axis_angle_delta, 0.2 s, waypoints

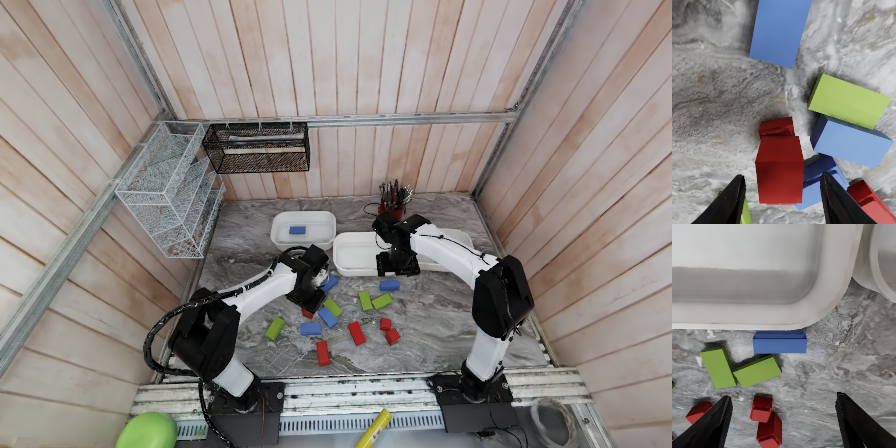R 305 -132 115, 7 -1 -100, 0 -100 1, 76. L 240 138 67, 8 -5 -100, -54 -84 0, 54. Camera -121 48 897, 63 0 -78, -3 -100 -2

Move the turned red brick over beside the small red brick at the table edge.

right position: 0.0 0.0 0.0; rotation: 0.24 -0.62 -0.75 0.1; gripper: 7.7
left position: -0.1 0.1 -1.0; rotation: 0.72 0.69 0.00 1.3; gripper: 4.7
